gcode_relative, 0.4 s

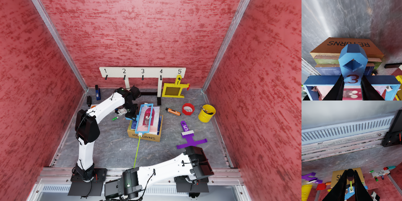R -22 30 135, 30 14 -95, 12 98 18, 14. L 332 47 137, -2 -18 -98, 99 -12 1, 34. Camera -125 -63 881, 63 0 -77, 1 -100 0

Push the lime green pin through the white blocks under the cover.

T1 G91 G1 X11.6 Y-1.5 Z0.2 A0.0 B0.0 C0.0 S0.0
T2 G91 G1 X0.0 Y0.0 Z0.0 A0.0 B0.0 C0.0 S0.0
